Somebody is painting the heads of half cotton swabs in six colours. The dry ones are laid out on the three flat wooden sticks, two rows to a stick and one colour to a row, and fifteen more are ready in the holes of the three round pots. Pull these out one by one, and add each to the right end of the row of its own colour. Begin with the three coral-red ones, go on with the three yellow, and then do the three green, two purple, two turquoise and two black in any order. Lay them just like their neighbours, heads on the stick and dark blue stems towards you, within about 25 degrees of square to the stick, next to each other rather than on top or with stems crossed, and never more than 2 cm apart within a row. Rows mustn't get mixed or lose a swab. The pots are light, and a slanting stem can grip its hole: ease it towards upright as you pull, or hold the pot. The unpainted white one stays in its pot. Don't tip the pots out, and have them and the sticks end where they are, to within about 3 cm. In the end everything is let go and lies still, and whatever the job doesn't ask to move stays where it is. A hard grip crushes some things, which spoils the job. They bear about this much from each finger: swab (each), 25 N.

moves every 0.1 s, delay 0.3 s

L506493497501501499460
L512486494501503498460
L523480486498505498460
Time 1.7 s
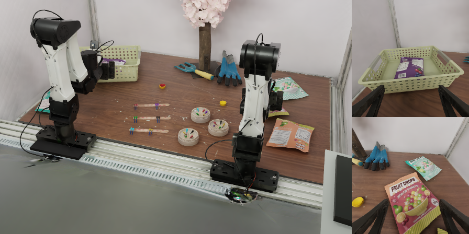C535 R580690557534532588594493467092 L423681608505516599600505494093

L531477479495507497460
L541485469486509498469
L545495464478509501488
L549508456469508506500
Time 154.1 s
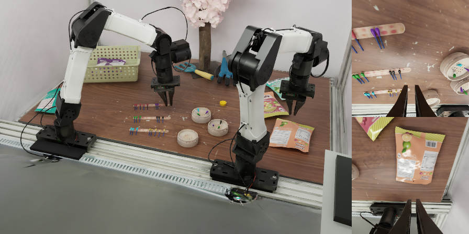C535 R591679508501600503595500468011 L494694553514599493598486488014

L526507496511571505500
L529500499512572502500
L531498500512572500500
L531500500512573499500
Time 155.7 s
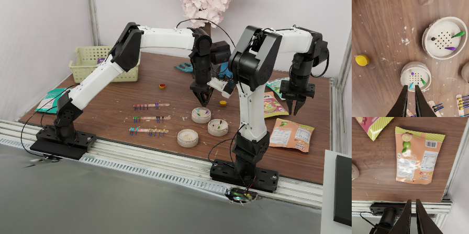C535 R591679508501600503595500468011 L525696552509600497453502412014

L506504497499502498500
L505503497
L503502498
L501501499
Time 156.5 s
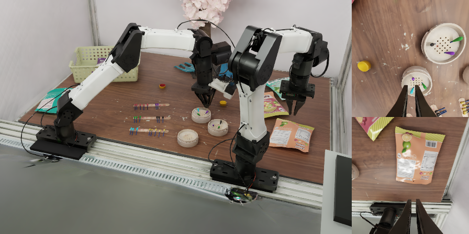C535 R591679508501600503595500468011 L527697551512599496451503413014

L499500501
hold
L500498501
L500498501
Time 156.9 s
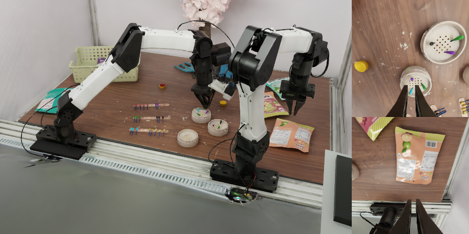C535 R591679508501600503595500468011 L526698551511599496451502413014

hold
L500498501
L500498501
L501498501
L501498501
L501498501
L501498501
L504500500499496499500
L506502499497492498500
L505506498497492499500
L502512498497494501500
L500516498498496503500
L498519498498498504500
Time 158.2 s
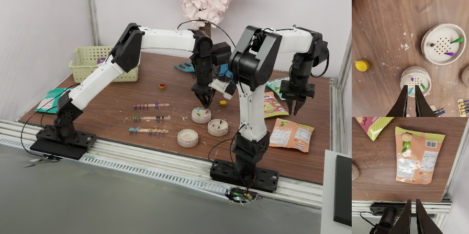C535 R591679508501600503595500468011 L527697551512599495453502412014

L497516499499498504500
L497511500500499503500
L498507500
L498506501
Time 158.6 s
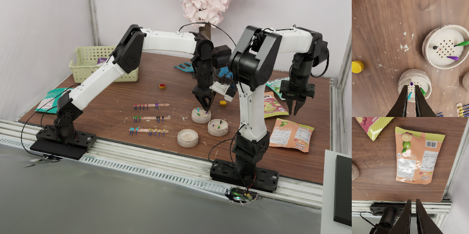C535 R591679508501600503595500468011 L527700551510599494456499410014

L498506500
L498506500
L498506500
L498506500
L498506501
L498505501
L498505500
L498503500
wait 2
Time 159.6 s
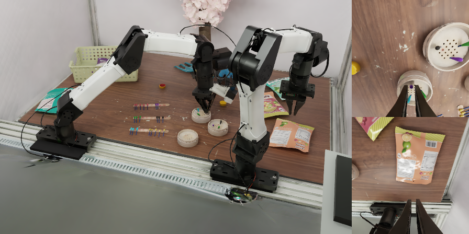C535 R591679508501600503595500468011 L527702551509599494457499410014

hold
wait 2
L500499500500500500492
L501499500500500500492
hold
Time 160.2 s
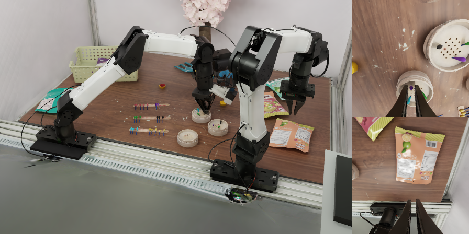C535 R591679508501600503595500468011 L526703551508600494457498410014

hold
L506497501499500496500
L510496502499500493500
L510495502497500489500
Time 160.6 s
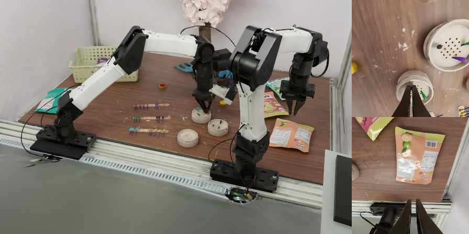C535 R591679508501600503595500468011 L526703551508600494457498410004

L510493502495500486500
L510492500494501484500
L510491500493501483500
L508490499494502484500
L506489499494502485500
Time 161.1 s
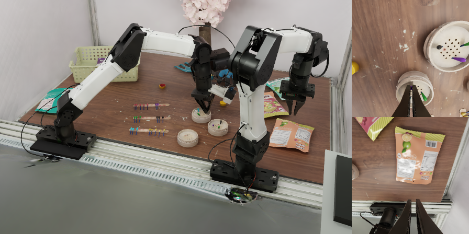C535 R591679508501600503595500468011 L526703551513599493458499409004

L505487498495502489500
L504485498496502491500
L505481497497502494500
L505478497498502494500
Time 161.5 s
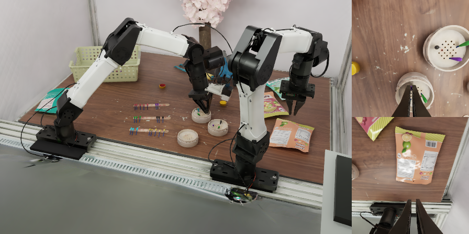C535 R591679508501600503595500468011 L526703551524596488458499409004

L506475497498502495500
L506472497498502495500
L507472498499502495500
L505476499499501495500
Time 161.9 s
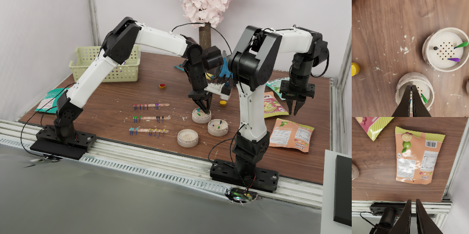C535 R591679508501600503595500468011 L526703551526596486458498409005

L503481499499501496500
L502482499499501496500
L503482499499501496500
L503482499499501496500
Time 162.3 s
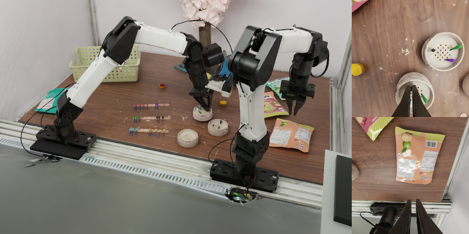C535 R591679508501600503595500468011 L527700551526595485458498409005

L504482499499501496500
L504483500500501495500
L504485500500501496500
L503488500501501497500
L501495501
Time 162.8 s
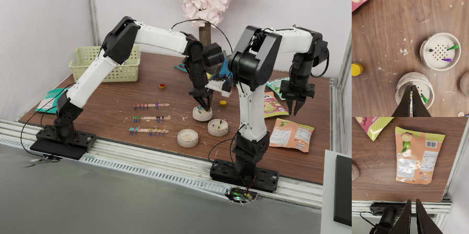C535 R591679508501600503595500468011 L527699550526595484458496409005

L500501501
L499503501
L499503500
L499503500
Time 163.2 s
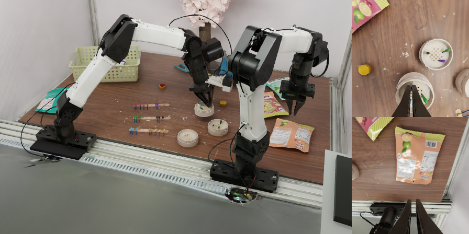C535 R591679508501600503595500468011 L528695550530594484457498410005

L499503500
L499503500
L499503501
L499503500
L499503500
L499503500
L499503501
L499503501
L499503500
L499503500
L499505501
L499506502
L498509502
L498512502
L498511503
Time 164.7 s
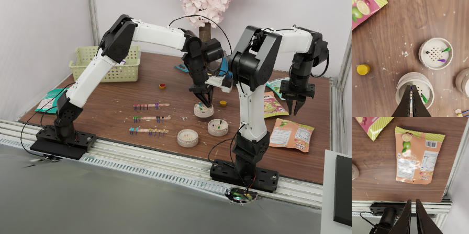C535 R591679508501600503595500468011 L528696550529594484457498410005

L500509504
L501506505
L501505505
L501503504510503494500
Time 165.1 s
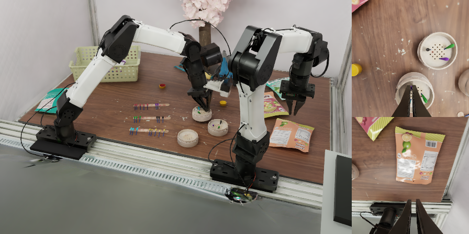C535 R591679508501600503595500468011 L526700549528595483457497410005

L500501503519506490500
L500498502524508488500
L504497502526508488500
L510497503522507489500
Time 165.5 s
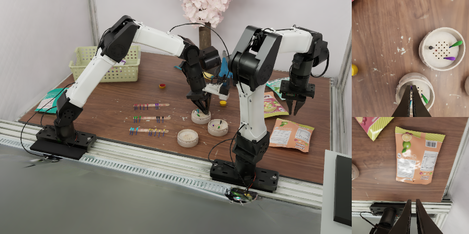C535 R591679508501600503595500468011 L525703550530594486456501410005

L510497504518505491500
L510496505509502494500
L508496505502500497500
L507497505493497502500
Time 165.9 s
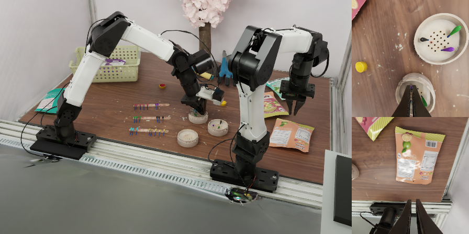C535 R591679508501600503595500468011 L523703549538592503450523416005

L507497505486495505500
L508499504478492509500
L501508503472490513500
L494515498467490517500
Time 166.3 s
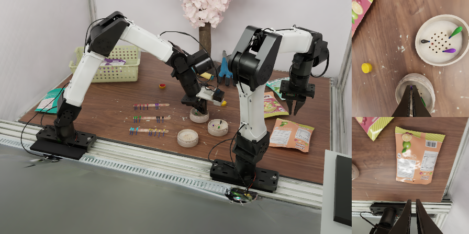C535 R591679508501600503595500468011 L525701549540591504450526417005

L489517493464490519500
L488515490465491519500
L487513487466491518500
L486511485472493515500
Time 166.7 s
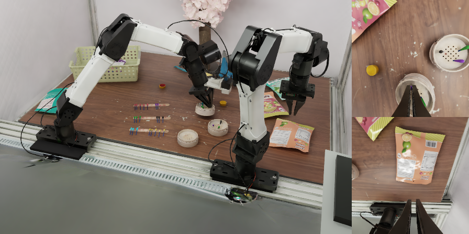C535 R591679508501600503595500468011 L530699554535593488457505410005

L486510484477495513500
L487508484486498509500
L490507487493499505500
L492507489503502501500
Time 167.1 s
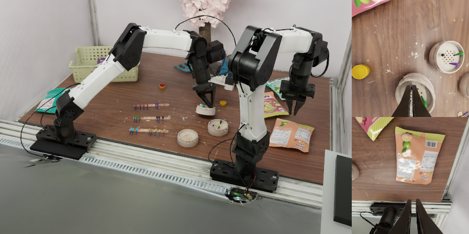C535 R591679508501600503595500468011 L530701556526591468465478409005

L494503491510504497500
L499498494520507491500
L505497495527509487500
L511494500521507484500
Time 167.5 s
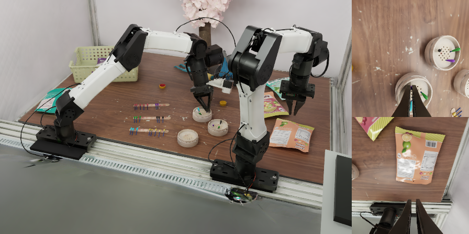C535 R591679508501600503595500468011 L526703553523591465467473410005

L516492505513504483500
L518490511505501482500
L514489511501500482500
L509488508498500483500
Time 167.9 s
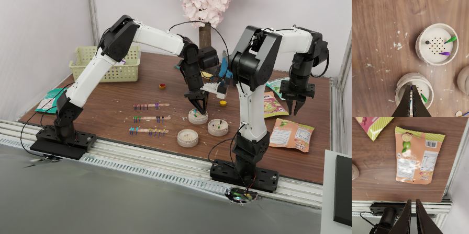C535 R591679508501600503595500468011 L524703549528594478458491410005

L507488506496500483500
L506488503496501485500
L505488500496501488500
L506487499497502491500
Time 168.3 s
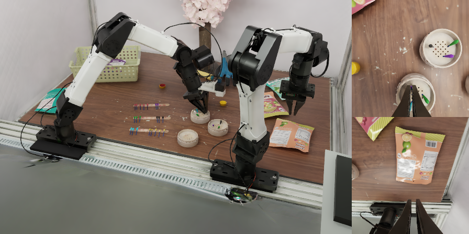C535 R591679508501600503595500468011 L525703551540589479458498409005

L505485498498502494500
L506481499498501495500
L505479499498501496500
L505477499499501496500
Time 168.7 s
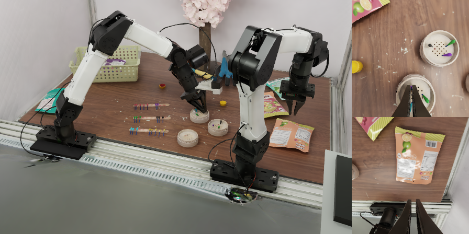C535 R591679508501600503595500468011 L524702551546586476458498409005

L505475500499501496500
L505477500499501496500
L506480500499501496500
L505484500499501497500
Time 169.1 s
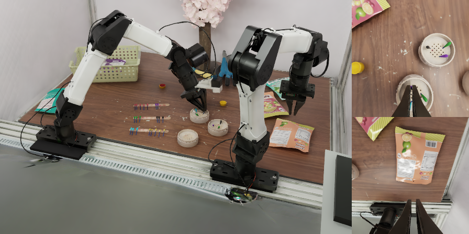C535 R591679508501600503595500468011 L524700551547585476457498410005

L505486500499501497500
L505486500499501497500
L505487500499501497500
L504488501499501497500
